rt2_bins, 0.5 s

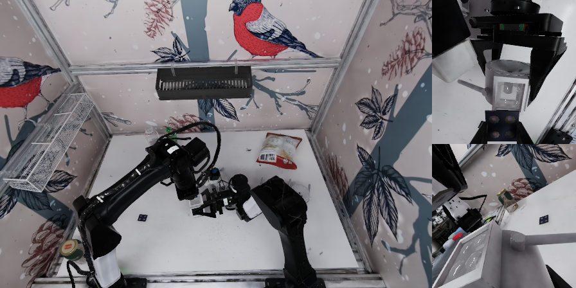R 254 35 125, -26 96 0, 78 21 -59, 78. L 260 49 213, 4 -7 -100, -95 -31 -2, 28. Camera -97 -62 895, 65 2 -76, 0 -100 -3

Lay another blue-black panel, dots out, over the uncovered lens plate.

0 128 128 128 128 128 128 79 129 125 118 130 131 122 193
